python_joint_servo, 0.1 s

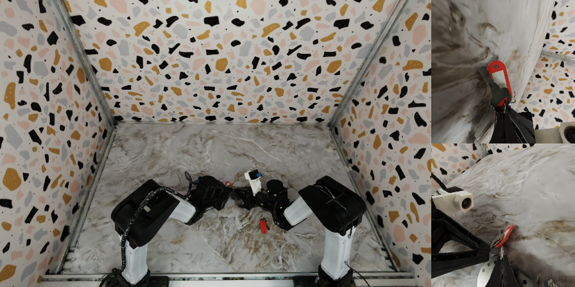R joints 29 115 31 61 -23 14, 341 -40 29, 55 75 -36, 66 -66 -37, 2. L joints -40 109 40 39 9 -96, 337 -9 40, 56 -67 -49, 46 -25 85, 2. Camera -115 75 875, 64 -2 -77, -1 -100 2
right.servo_j([0.500, 2.000, 0.538, 1.059, -0.407, 0.247])
right.gripper.move(0.002)
left.servo_j([-0.702, 1.900, 0.705, 0.673, 0.163, -1.669])
left.gripper.move(0.002)

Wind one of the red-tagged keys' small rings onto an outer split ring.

right.servo_j([0.517, 2.049, 0.538, 1.021, -0.407, 0.249])
right.gripper.move(0.000)
left.servo_j([-0.711, 1.890, 0.722, 0.750, 0.170, -1.676])
left.gripper.move(0.000)
